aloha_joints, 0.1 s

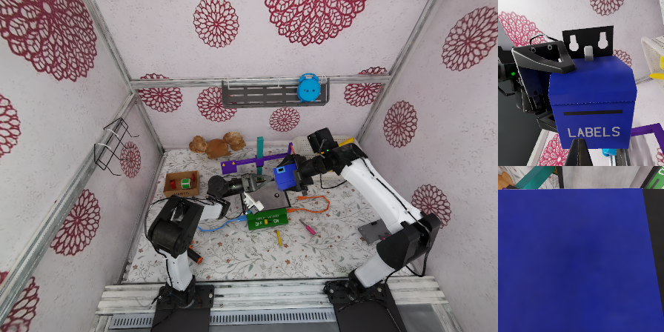R joints 22 94 98 -63 -37 102, 319 -61 284, 17 70 -69, -89 -20 -41, 83. L joints -24 107 49 80 56 102, 329 -4 268, 11 -97 21, 53 -12 -84, 0. Camera -121 67 881, 64 -1 -77, -3 -100 -2
[-0.425, 1.866, 0.850, 1.399, 0.979, 1.780, 0.00, 0.385, 1.646, 1.704, -1.093, -0.638, 1.789, 0.90]

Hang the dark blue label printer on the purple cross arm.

[-0.424, 1.865, 0.846, 1.398, 0.978, 1.783, 0.00, 0.372, 1.641, 1.706, -1.092, -0.553, 1.792, 0.85]
